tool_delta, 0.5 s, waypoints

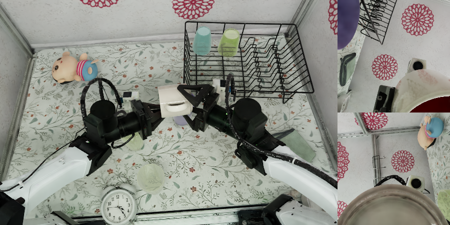R 26 575 343, -83 7 55, 1 99 -10, 85. L -22 614 332, 88 15 45, 1 -95 30, 10. Camera 835, -2 88 47, 100 2 0

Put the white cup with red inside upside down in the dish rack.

R501502499499501500479 L501502500499501499527
